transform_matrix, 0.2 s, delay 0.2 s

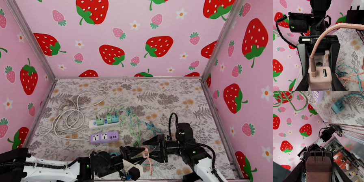R 132 -101 179, 2 97 -23, -66 -16 -73, 55. L 105 -80 197, 36 -92 -13, -65 -15 -75, 39. Camera -126 -54 887, 65 0 -76, -1 -100 0
right matrix: 0.751 -0.660 0.018 0.132 -0.167 -0.163 0.972 -0.101 -0.639 -0.733 -0.233 0.179; gripper: 0.055
left matrix: -0.671 -0.650 0.358 0.105 -0.352 -0.146 -0.925 -0.080 0.653 -0.746 -0.131 0.197; gripper: 0.039

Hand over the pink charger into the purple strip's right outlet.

right matrix: 0.750 -0.661 0.014 0.131 -0.165 -0.166 0.972 -0.107 -0.641 -0.732 -0.233 0.181; gripper: 0.056
left matrix: -0.675 -0.645 0.358 0.105 -0.348 -0.149 -0.925 -0.080 0.650 -0.749 -0.124 0.198; gripper: 0.000
